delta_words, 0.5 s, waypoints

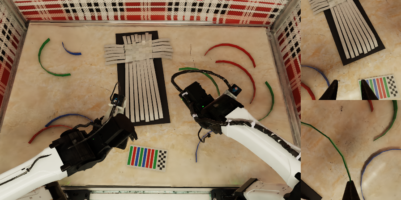R 217 739 273, 32 86 39, 70 6 -71, 1. L -91 696 222, 18 78 61, 96 1 -29, 35. Camera 859, 1 92 40, 100 -1 0

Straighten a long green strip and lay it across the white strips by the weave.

R left 45 up 6 near 17 tipaway 1 ccw 27 tipleft 2 close 1 L right 0 tipaway 0 close 1
